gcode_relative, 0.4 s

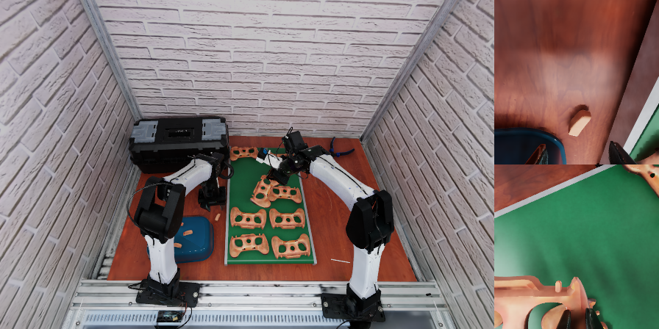R 411 -15 148, 20 51 -84, 94 -35 1, 12. L 302 190 54, -16 -11 -98, 16 -98 9, 44. Camera -110 72 900, 60 1 -80, 6 -100 4

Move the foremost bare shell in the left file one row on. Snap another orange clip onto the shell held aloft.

T1 G91 G1 X0.0 Y0.0 Z0.0 A0.0 B0.0 C0.0 S0.0
T2 G91 G1 X0.7 Y1.6 Z-2.2 A-0.9 B7.6 C23.4 S43.9
